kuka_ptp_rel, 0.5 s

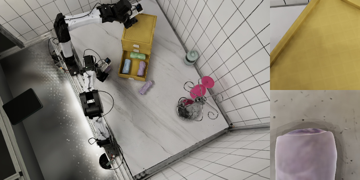R joints 74 127 91 -42 21 54, 175 128 18, 40 11 -91, 33 -94 3, 70. L joints -5 101 93 -39 0 0, 486 265 236, 69 -6 -73, -8 -100 0, 0. Camera 163 -364 1391, 10 20 -97, 89 -45 0

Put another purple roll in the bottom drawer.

R: PTP_REL {A1 -0.02, A2 -0.77, A3 0.77, A4 -1.20, A5 -0.13, A6 0.25}
R: GRIP(14.2)
L: PTP_REL {A1 0.09, A2 0.13, A3 0.28, A4 -0.32, A5 0.07, A6 0.06}
